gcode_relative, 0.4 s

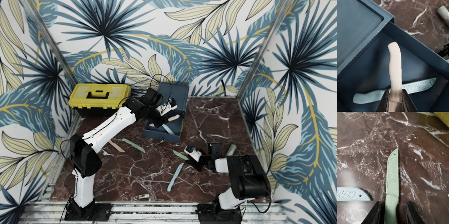R 262 -181 13, 36 66 -66, 88 -48 -1, 35. L 387 -50 220, 29 -51 -81, -88 -48 -1, 19. Camera -102 -60 920, 61 0 -79, 0 -100 1

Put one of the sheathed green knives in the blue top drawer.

T1 G91 G1 X-0.6 Y-0.6 Z0.2 A-0.1 B0.2 C-0.1 S29.4
T2 G91 G1 X-0.6 Y0.1 Z0.0 A0.0 B-0.2 C0.1 S31.1
